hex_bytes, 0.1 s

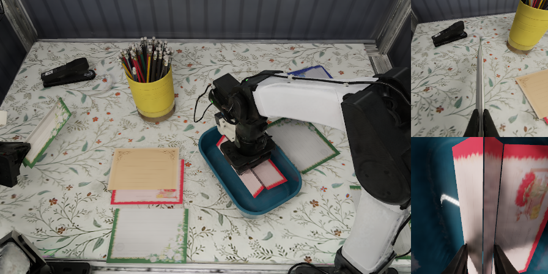R 81 651 372, 1 100 -2, 87 0 49, 30. L -392 561 372, 24 50 83, 96 -1 -28, 4. Camera 704, -1 82 58, 100 2 0

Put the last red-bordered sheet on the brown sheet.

8017FF6FD800800800FFF800800800800800800FFF
